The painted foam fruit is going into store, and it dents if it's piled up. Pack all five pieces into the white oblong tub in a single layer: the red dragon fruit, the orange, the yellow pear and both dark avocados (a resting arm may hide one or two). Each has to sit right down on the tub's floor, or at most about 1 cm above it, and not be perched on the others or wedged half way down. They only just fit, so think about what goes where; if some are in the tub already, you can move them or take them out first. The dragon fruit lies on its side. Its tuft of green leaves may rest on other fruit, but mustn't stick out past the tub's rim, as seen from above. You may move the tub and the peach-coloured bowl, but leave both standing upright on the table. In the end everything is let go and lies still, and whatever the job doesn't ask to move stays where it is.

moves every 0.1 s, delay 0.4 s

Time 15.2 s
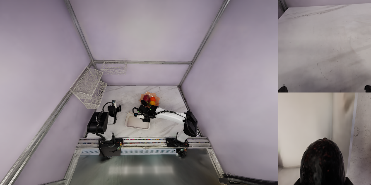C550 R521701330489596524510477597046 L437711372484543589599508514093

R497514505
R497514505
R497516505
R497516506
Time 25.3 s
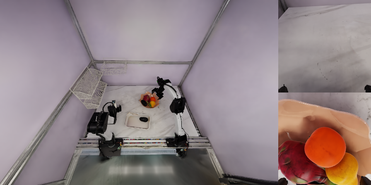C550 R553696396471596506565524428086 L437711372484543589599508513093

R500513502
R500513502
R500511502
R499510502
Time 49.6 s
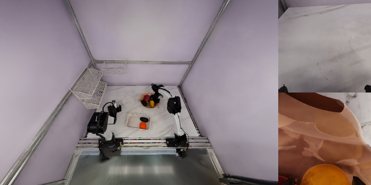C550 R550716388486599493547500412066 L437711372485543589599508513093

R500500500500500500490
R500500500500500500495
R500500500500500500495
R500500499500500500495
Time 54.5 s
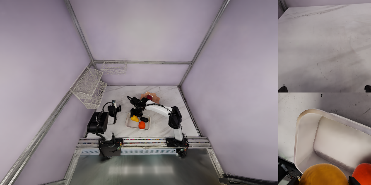C550 R491696332463592490591538516060 L437711372485543589599508513093

R487491497505492509500
R488494497504492508500
R489495498504492508500
R489492499504494508500
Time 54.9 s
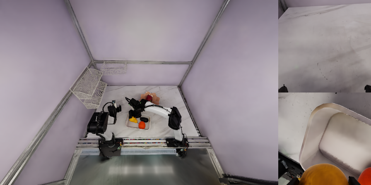C550 R487696329461591490588541524060 L437711372485543589599508513093

R490491499503495508500
R491489499502496508500
R491487500502496507500
R492487500502497507500
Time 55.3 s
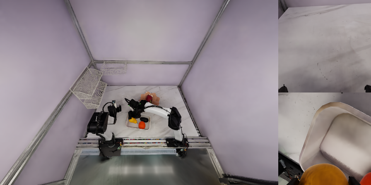C550 R486698328460591491586541529060 L437711372485543589599508513093

R492486500502497507500
R493487500502497507500
R495488500502498505500
R497489500501499504500
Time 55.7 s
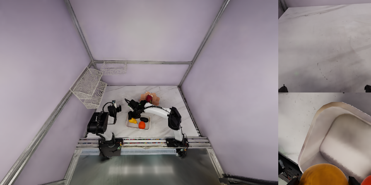C550 R486699328459591490585542531060 L437711372485543589599508513093

R499491500
R500495500
hold
hold
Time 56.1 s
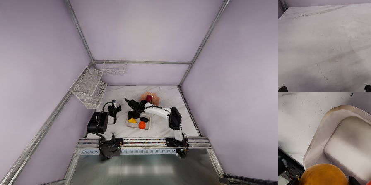C550 R484697328455589490583545533060 L437711372485543589599508513093

R501502500
R501502500
R501502500
R501502500
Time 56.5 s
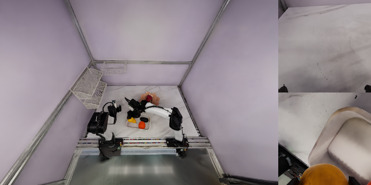C550 R484695328453588491581547534060 L437711372485543589599508513093

R501502500
R501502500
R501502500
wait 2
R500504500
R499507500
R497509499
R495510499
R494510499
R493512499
R494512499
R494513500
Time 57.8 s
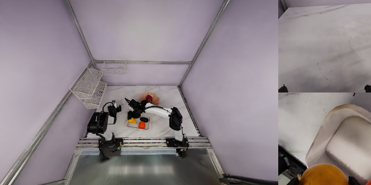C550 R484696328454588490582546534060 L437711372485543589599508513093

R495515500
R495516500
R495517499
R495518499
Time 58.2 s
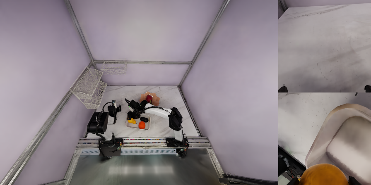C550 R483698327453588491581547534060 L437711372485543589599508513093

R495519499
R495519500
R495520500
R495521500
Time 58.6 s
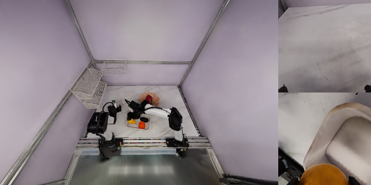C550 R483700327453588491581547534060 L437711372485543589599508513093

R495522500
R495522499
R496519500
R496519500
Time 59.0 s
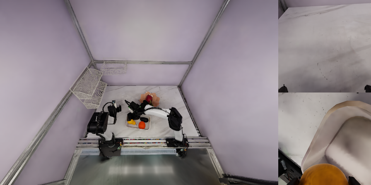C550 R483702326452587491581548534060 L437711372485543589599508513093

R496519500
R496521500
R496522499
R496522499
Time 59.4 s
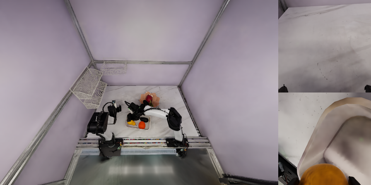C550 R482705326452587491581548534060 L437711372485543589599508513093

R496522499
R497522499
R496522500
R497522500
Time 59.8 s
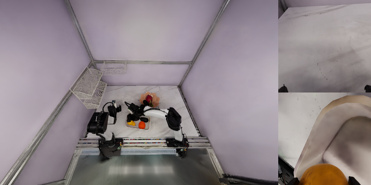C550 R482707325452587491581548534060 L437711372485543589599508513093

R496522500
R496522499
R497519499
R497517499
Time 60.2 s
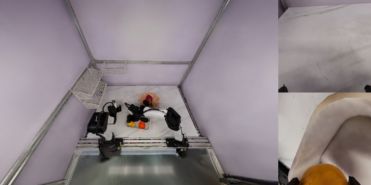C550 R482710325452587490581548534060 L437711372485543589599508513093

R498514500
R498513501
R498513500
R499513500
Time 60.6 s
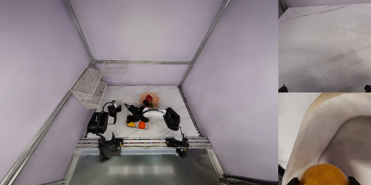C550 R481713325452587490581548534060 L437711372485543589599508513093

R499512500
R499506500
hold
hold
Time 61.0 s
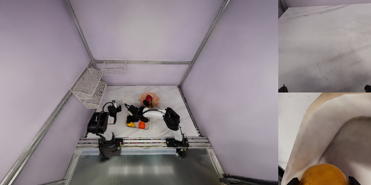C550 R481714325453588490581548534060 L437711372485543589599508513093

hold
R500499501501499500514
R501499501
R501498501500499500507
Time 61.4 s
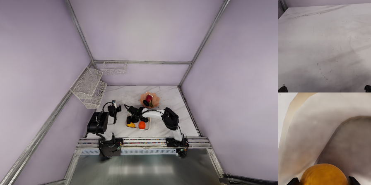C550 R481716325454588490582547534060 L437711372485543589599508513093

R501497501
R503494501
R505490501
R511480503
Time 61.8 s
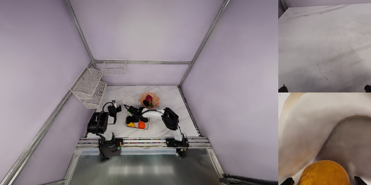C550 R481716325454588491582546534072 L437711372485543589599508513093

R516470504
R519459504
R520450505501500501500
R520452503500504499500
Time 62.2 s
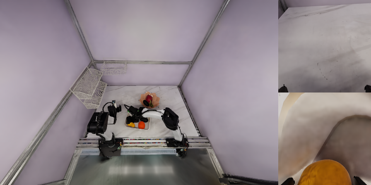C550 R481717324455589490582546534071 L437711372485543589599508513093

R520458500498507496500
R522469497496512491500
R524476495495516487500
R525480494495520484505
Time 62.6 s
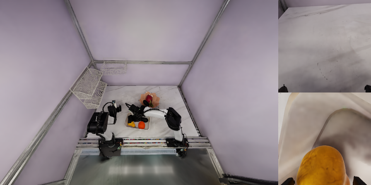C550 R486710325456589490583545533071 L437711372485543589599508513093

R526481493496521483505
R526484491496522483505
R528487491496523482500
R529490492496524481500
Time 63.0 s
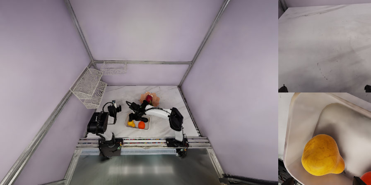C550 R490703325462592492590539522072 L437711372485543589599508513093

R529491493497524481500
R529493492498524480505
R531495491499525479505
R531494492500525479505
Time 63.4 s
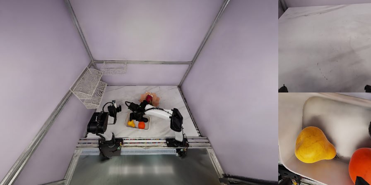C550 R495698323475597495597525500077 L437711372485543589599508513093

R530494493501524481500
R527495495501519484500
R525498496501516485500
R522500497501515486500
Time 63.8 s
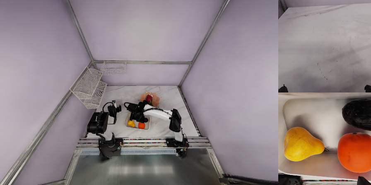C550 R499697321489599498597510479083 L437711372485543589599508513093

R521501497501514487500
R519500497501511489500
R517501498501509490500
R516502498501507491500
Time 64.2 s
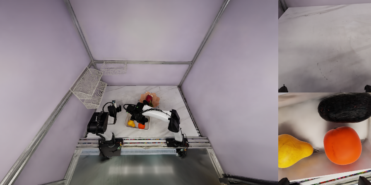C550 R504697320500600500593500463084 L437711372485543589599508513093

R514503498501506492500
R513501499501504493500
R513501499500502493500
R513501499500501493500
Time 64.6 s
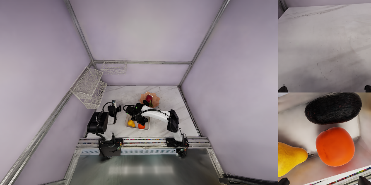C550 R505698320505600501589496455084 L437711372485543589599508513093

R513500498500501493500
R513500498500501494500
R513499498500501494500
R512499498499501495500
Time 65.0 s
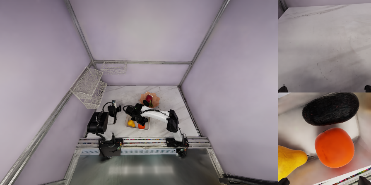C550 R506699320506600501588495452084 L437711372485543589599508513093

R510499499499500496500
R506500499
R503500500
hold
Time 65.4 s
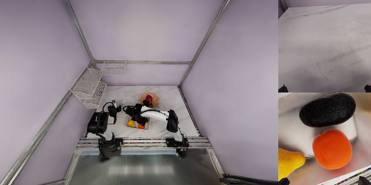C550 R507699320509600502587493452084 L437711372485543589599508513093

hold
hold
hold
R501505500500500499500
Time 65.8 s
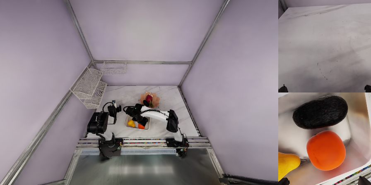C550 R509699319512599501587490452084 L437711372485543589599508513093

R501509500
R502519500499501497500
R501528502499501497500
R500535502498501496500
R500538502498501496500
R498533502
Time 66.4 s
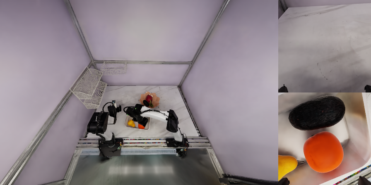C550 R510701319515599500587487452084 L437711372485543589599508513093

R497527503
R496518503
R495512504
R495508504
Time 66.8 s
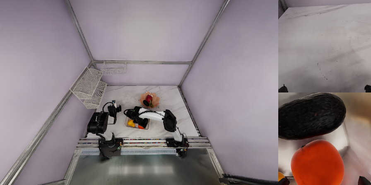C550 R512710318521598497585480452084 L437711372485543589599508513093

R495505503
R496504503500500502495
R496503502500500501495
R497502502500500501490
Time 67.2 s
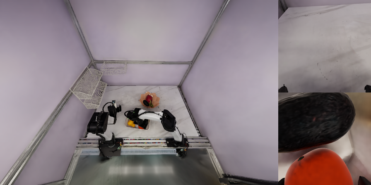C550 R513716318522598497585480452084 L437711372485543589599508513093

R497502502500500501490
R497502502500500501490
R497502502500500501490
R497501501500500501490
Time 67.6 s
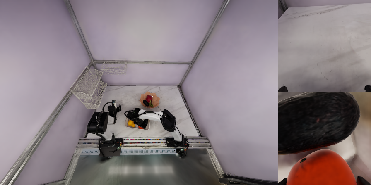C550 R513716318521598497585480452077 L437711372485543589599508513093

R497500501500500501490
R497500501500500501495
R497500501500500501495
R498499501500500501495
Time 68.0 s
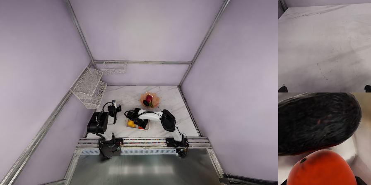C550 R513717318521598497585480452072 L437711372485543589599508513093

R499498500500500501505
R502497500
R505496499
R510496498
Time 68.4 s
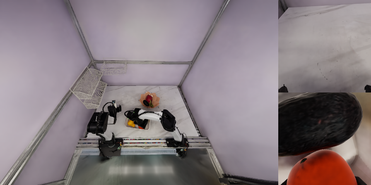C550 R513717319521598497585480452072 L437711372485543589599508513093

R513496497
R514496497
R515496497
R515496496
R516496496
R516497496
R515498496
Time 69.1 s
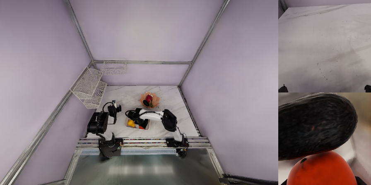C550 R514717319520598498586482451072 L437711372485543589599508513093

R513499496
R512499496
R511499496
R511499496
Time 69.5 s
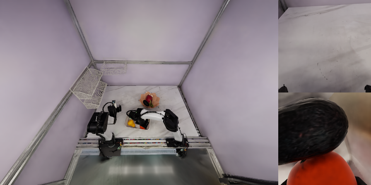C550 R516717318519598498586483451072 L437711372485543589599508513093

R511499496
R511499496
R509499496
R506499497
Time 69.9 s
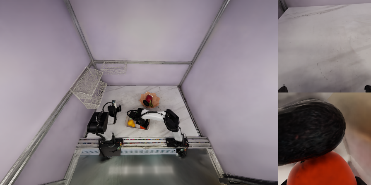C550 R517717318518598498586483451072 L437711372485543589599508513093

R504499498
R504499498
R504499498
R503499498
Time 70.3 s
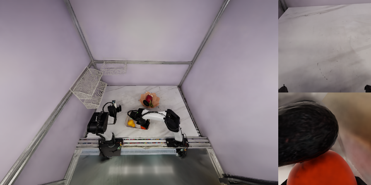C550 R518717318519598498586483451072 L437711372485543589599508513093

R502499499
hold
hold
hold
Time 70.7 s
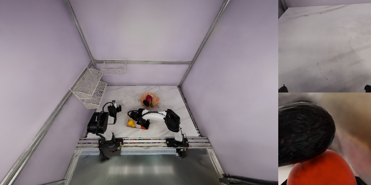C550 R519717318519598498585482451072 L437711372485543589599508513093

R498499501
R498499501
R497499501500500501514
R497499502
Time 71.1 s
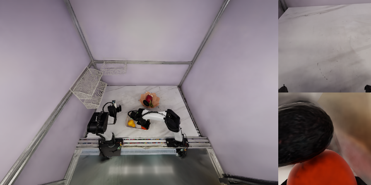C550 R520717317521598497585481452072 L437711372485543589599508513093

R496498502500500501505
R496498502
R494493502
R492488502
R489476503501500503500
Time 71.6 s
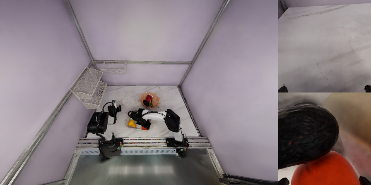C550 R520717317521598497585480452084 L437711372485543589599508513093

R488467503502500503500
R488460503502501503500
R489456502501501503500
R493460506501497502500
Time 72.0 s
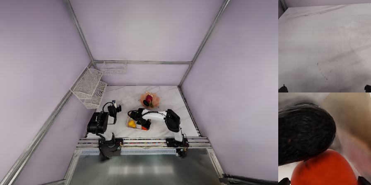C550 R520714317521598497585480452082 L437711372485543589599508513093

R496466510500494502500
R502480521499487502500
R505490531499480502500
R507497540499476503500
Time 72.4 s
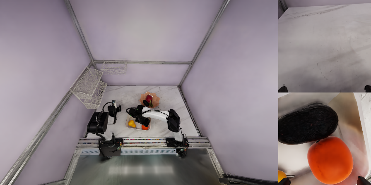C550 R515702319517599498586484452082 L437711372485543589599508513093

R504498544500472504500
R500499544500469505500
R497500545501468506500
R496502546501467506500
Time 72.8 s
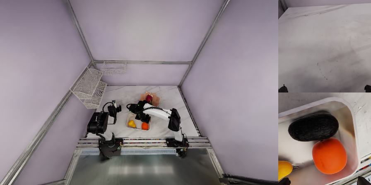C550 R518697326516599498592484464082 L437711372485543589599508513093

R495503548502467506500
R495503549502467506495
R494503549503467506495
R495502549503467506500
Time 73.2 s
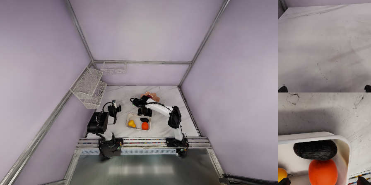C550 R522696337514599500599486490082 L437711372485543589599508513093

R495502549504468506500
R494502550504468506500
R494502550504468506500
R494502549505468506500
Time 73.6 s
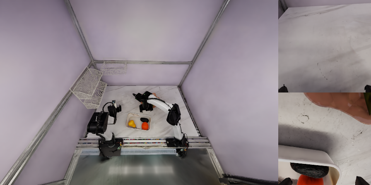C550 R524696350510599502598490519077 L437711372485543589599508513093

R495502545504470506500
R493502536504475505500
R491502531504479505500
R490502525503482505500
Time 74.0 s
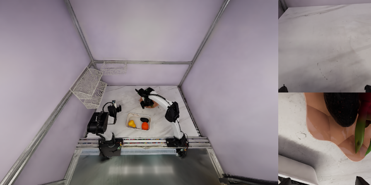C550 R526696361507600505590492542077 L437711372485543589599508513093

R490502524503484505500
R490502521502487505500
R492503519502489505500
R492503516501492505500
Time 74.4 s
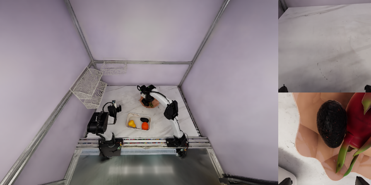C550 R529696371504600508579492561077 L437711372485543589599508513093

R491503515501493505500
R489502516502493505500
R490503516502493505500
R491503514502494505500
